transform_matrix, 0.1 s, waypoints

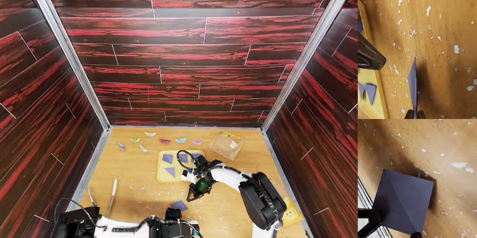R 209 -30 53, -39 58 -71, 45 -56 -70, 0. L 151 20 54, 68 -27 -68, -68 11 -72, 2. Camera -57 -1 888, 70 4 -71, 4 -100 -1
right matrix: 0.805 0.446 -0.391 0.209 0.591 -0.559 0.581 -0.030 0.040 -0.699 -0.714 0.053; gripper: 0.000
left matrix: -0.274 -0.684 0.676 0.151 -0.955 0.112 -0.275 0.020 0.112 -0.721 -0.683 0.054; gripper: 0.002

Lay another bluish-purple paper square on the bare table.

right matrix: 0.808 0.449 -0.382 0.208 0.587 -0.552 0.592 -0.028 0.055 -0.702 -0.710 0.049
left matrix: -0.253 -0.672 0.696 0.154 -0.964 0.113 -0.241 0.024 0.083 -0.732 -0.676 0.047; gripper: 0.000
